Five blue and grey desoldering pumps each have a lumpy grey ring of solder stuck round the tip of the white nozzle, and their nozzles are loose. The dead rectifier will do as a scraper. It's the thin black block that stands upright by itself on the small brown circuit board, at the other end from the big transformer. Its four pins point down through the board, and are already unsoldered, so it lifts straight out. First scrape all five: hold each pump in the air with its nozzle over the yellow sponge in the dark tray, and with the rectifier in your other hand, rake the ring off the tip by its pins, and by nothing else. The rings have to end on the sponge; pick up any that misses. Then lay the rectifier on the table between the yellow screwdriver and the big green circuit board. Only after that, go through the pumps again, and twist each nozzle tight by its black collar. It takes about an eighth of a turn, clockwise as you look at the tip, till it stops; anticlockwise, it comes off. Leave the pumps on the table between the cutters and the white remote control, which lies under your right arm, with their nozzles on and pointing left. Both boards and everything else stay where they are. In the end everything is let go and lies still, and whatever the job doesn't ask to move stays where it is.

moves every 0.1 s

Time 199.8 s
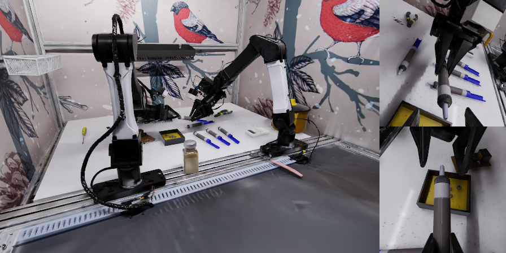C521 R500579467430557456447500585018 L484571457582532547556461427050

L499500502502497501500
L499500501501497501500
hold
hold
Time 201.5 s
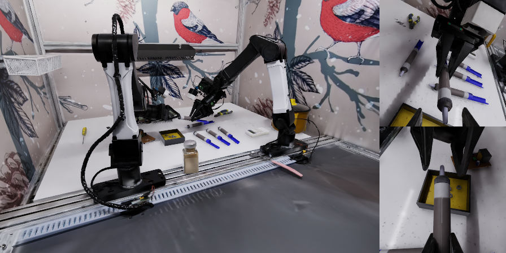C521 R500579467430557456447500585018 L486571458581532549558463428042

L506504502500500500491
L505506503499499500495
L507507503
L506509503
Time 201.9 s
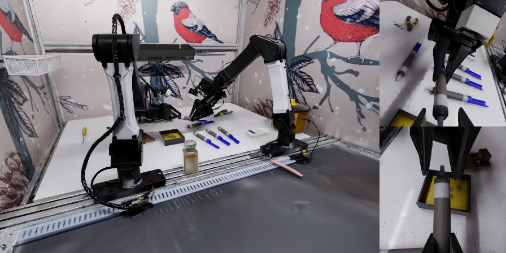C521 R500579467430557456447500585018 L488570458581531549558464427035

L504510503
L502510503497499500500
L501510502497499500495
L500509502497499500495
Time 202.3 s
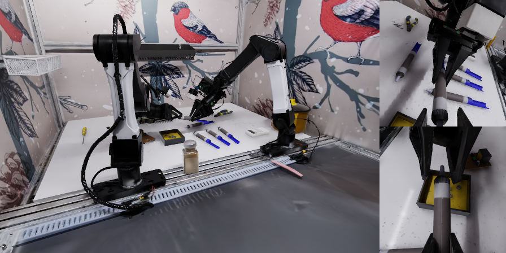C521 R500579467430557456447500585018 L489571459581531549558464427032

L500509502498499500487
L500509502498499500487
L500509501498500500487
L500507500497500500489
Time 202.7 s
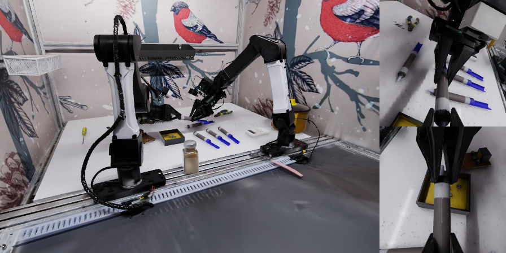C521 R500579467430557457447500585018 L489572459581531550559464427019

L500505499497500500489
L500505499497500500490
L500505499498500500493
R499498499 L500504499
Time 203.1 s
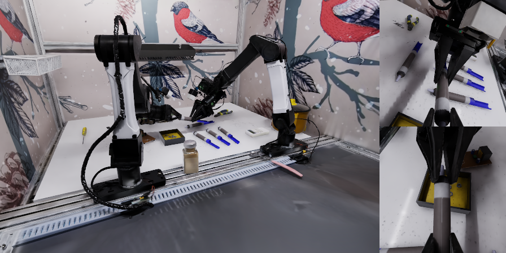C521 R500580467431558457447500585018 L489572459581531550559464427018

R498497500 L500503499503501503490
R498497500 L499503499507503506490
R498497500 L499502499514506510490
R498497500 L499503499520508513490
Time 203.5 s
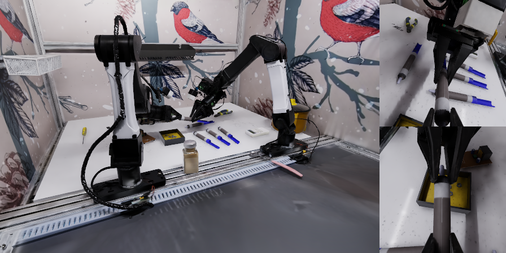C521 R500580467431558457448500585018 L489572459581531549558472423018

R498497500 L499503499524509516490
R498497500 L499503499526510517490
R498497500 L499503500527510518490
R498497499 L499503500528510518490
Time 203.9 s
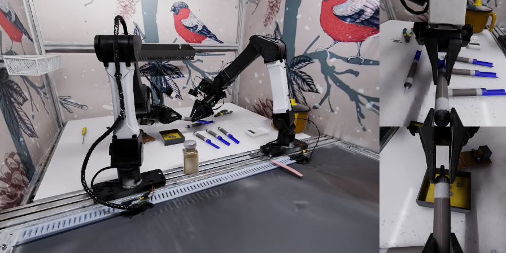C521 R500580467431558457448500585018 L489572459581531549552499414018

R498497499 L498503500529510519490
R499497499 L498503500529510519490
R499498500 L498503500530510519490
R500498499 L500500500500500500490
